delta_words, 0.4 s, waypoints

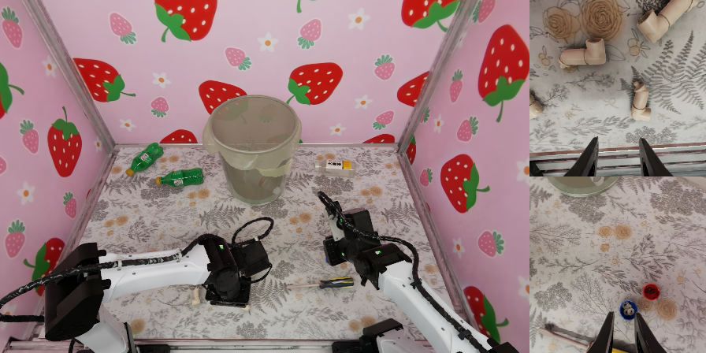R 175 763 405, -20 78 59, 95 0 32, 22. L -92 809 267, 2 100 1, 100 -2 -10, 38. Camera 875, -1 76 64, 100 1 0

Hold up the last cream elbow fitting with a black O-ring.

R left 45 up 116 near 10 tipaway 5 ccw 9 tipleft 2 open 1 L left 111 up 4 away 13 tipnear 1 ccw 23 tipleft 1 open 1
